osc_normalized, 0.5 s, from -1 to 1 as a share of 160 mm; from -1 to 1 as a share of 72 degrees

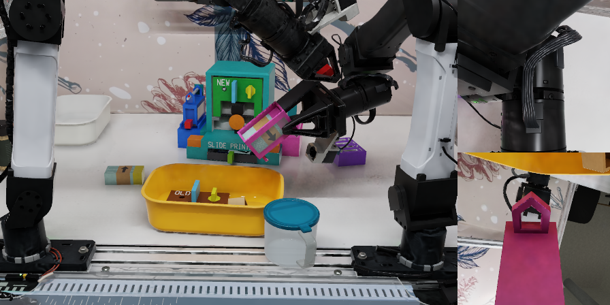R 158 -103 176, -34 91 -23, -90 -38 -20, 34. L 163 -168 267, 42 -69 -59, -90 -37 -21, 39. Camera -704 -27 467, 93 2 -37, 3 -100 0

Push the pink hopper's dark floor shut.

[0.000, 0.000, 0.000, 0.000, 0.000, 0.000, 0.52, 0.000, -0.006, 0.005, 0.000, 0.000, 0.000, 0.19]
